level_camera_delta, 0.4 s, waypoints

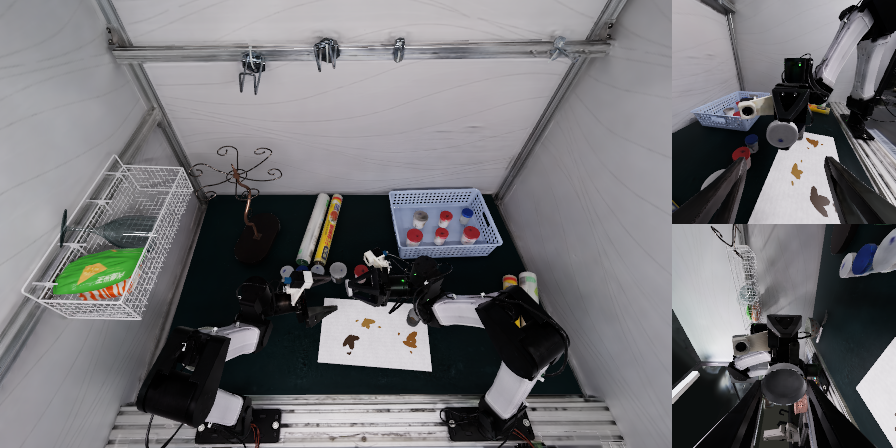R 38 726 361, -100 0 -4, 0 100 0, 43. L -23 725 348, 98 1 20, 20 0 -98, 82. Camera 905, -1 78 62, 100 1 0

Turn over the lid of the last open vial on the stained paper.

R500500500500500500490 L540496511500498500501
